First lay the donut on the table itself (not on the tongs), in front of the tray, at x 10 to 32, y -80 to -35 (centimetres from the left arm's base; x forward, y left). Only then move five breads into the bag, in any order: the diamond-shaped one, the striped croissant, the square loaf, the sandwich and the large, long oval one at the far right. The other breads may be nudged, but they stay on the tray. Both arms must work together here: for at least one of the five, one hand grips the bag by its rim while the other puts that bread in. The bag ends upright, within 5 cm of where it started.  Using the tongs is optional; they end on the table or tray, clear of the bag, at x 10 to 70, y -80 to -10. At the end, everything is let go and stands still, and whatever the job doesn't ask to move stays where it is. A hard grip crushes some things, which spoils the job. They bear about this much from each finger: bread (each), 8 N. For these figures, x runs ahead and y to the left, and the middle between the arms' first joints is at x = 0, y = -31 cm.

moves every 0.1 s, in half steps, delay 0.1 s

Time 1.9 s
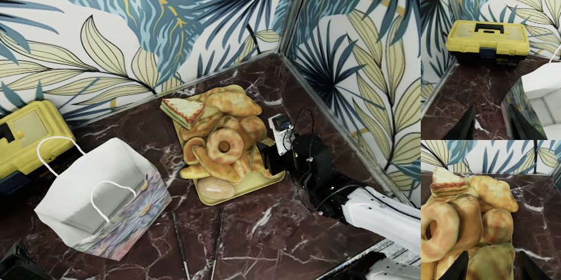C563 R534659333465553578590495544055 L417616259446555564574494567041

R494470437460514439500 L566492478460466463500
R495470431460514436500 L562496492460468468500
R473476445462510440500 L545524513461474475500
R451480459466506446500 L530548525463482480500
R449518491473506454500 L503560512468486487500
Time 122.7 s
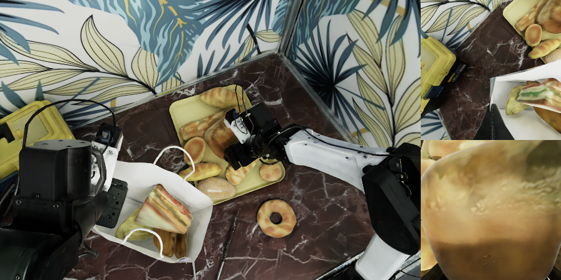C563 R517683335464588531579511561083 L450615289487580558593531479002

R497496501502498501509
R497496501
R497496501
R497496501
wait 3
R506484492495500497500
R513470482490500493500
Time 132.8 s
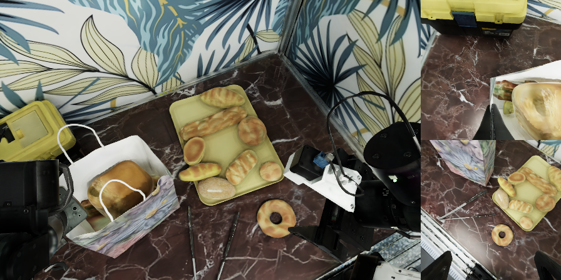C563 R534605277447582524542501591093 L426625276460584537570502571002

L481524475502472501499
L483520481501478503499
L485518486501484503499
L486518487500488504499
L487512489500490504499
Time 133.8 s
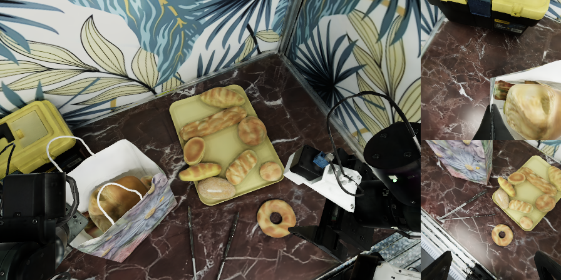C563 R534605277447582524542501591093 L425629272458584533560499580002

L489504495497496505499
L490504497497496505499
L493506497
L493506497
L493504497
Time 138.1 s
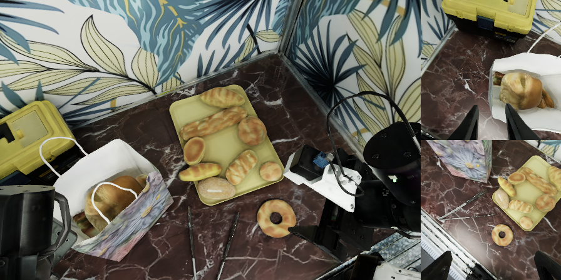C563 R534605277447582524542501591093 L431609264454580539558494581034

L499496497
hold
hold
hold
hold
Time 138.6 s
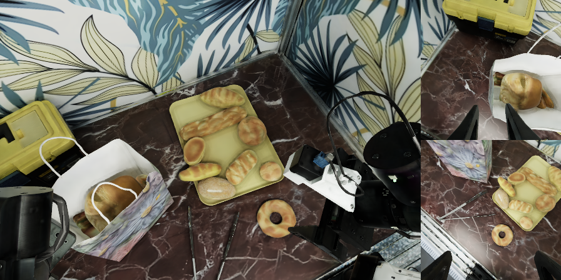C563 R534605277447582524542501591093 L431608264454579539558494581034

hold
hold
hold
hold
hold
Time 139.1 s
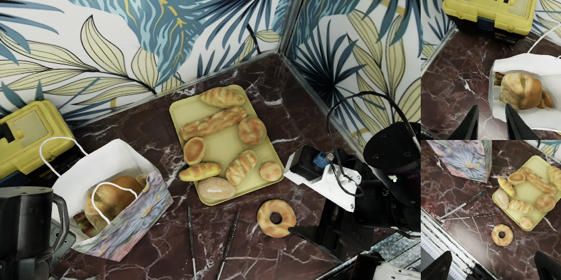C563 R534605277447582524542501591093 L431608264454579539558494581034

hold
hold
hold
hold
hold
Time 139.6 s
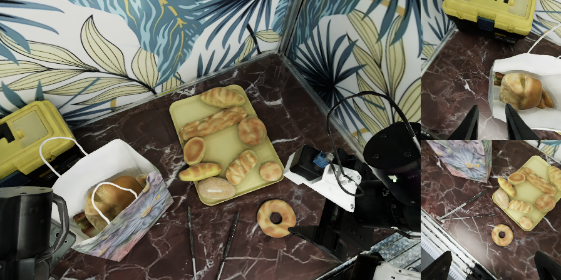C563 R534605277447582524542501591093 L431608264454579539558494581034

done
